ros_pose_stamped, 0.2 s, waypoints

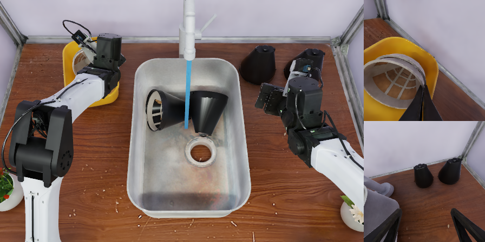R 441 -257 171, 84 -5 -54, -15 -98 -14, 93. L 618 247 90, 77 28 -56, 55 -74 38, 3. Camera 5 9 853, 45 -1 -89, 0 -100 1
right_pose: {position: {x: 0.4406, y: -0.2571, z: 0.1713}, orientation: {x: -0.870, y: 0.101, z: -0.481, w: 0.025}}
right_gripper: {position: 0.0928}
left_pose: {position: {x: 0.6182, y: 0.2470, z: 0.0902}, orientation: {x: 0.810, y: 0.356, z: 0.466, w: 0.030}}
left_gripper: {position: 0.0026}

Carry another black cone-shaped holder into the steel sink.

right_pose: {position: {x: 0.5045, y: -0.2614, z: 0.1571}, orientation: {x: -0.805, y: 0.048, z: -0.589, w: 0.057}}
right_gripper: {position: 0.0930}
left_pose: {position: {x: 0.5999, y: 0.2429, z: 0.1110}, orientation: {x: 0.809, y: 0.359, z: 0.464, w: 0.030}}
left_gripper: {position: 0.0000}
